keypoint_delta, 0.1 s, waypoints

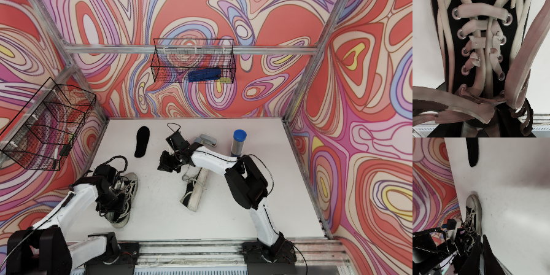R -207 755 434, -73 68 3, 68 73 -4, 3. L -374 825 274, 0 100 1, 100 0 5, 45. Camera 873, 0 78 63, 100 0 0

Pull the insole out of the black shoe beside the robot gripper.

R500500499499500502500500502 L500506496505500495495500497
